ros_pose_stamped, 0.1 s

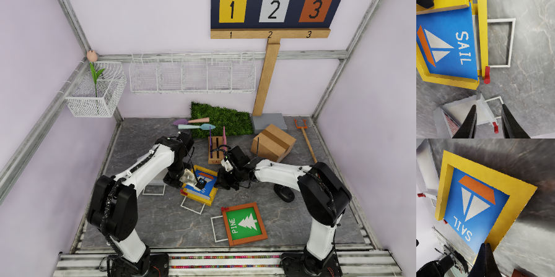R 293 25 58, 6 61 -79, -9 -79 -61, 0. L 276 175 116, 1 0 -100, -90 43 -1, 30. Camera -117 64 877, 63 -1 -77, -1 -100 0
right_pose: {position: {x: 0.2928, y: 0.0249, z: 0.0583}, orientation: {x: -0.945, y: 0.055, z: -0.015, w: 0.322}}
right_gripper: {position: 0.0000}
left_pose: {position: {x: 0.2758, y: 0.1755, z: 0.1157}, orientation: {x: -0.534, y: 0.845, z: -0.004, w: 0.004}}
left_gripper: {position: 0.0303}

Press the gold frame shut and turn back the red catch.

right_pose: {position: {x: 0.2912, y: 0.0252, z: 0.0459}, orientation: {x: -0.945, y: 0.065, z: -0.025, w: 0.321}}
left_gripper: {position: 0.0317}
